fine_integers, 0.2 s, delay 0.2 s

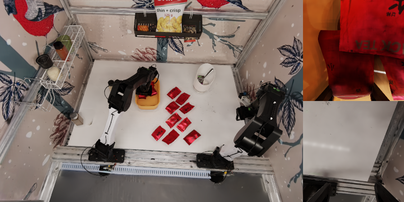R 211 -443 158, -1 0 -100, 17 -98 -1, 61. L 416 137 21, 5 19 -98, 7 -98 -19, 49. Camera -188 40 974, 51 3 -86, 6 -100 0
21126,-44278,15836,-31253,-2722,182,6092,41581,13683,2139,-29490,-998,-855,4884

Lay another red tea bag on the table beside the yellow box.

21126,-44275,15849,-31252,-2726,188,5996,41875,13986,1891,-29579,-944,-1095,4023
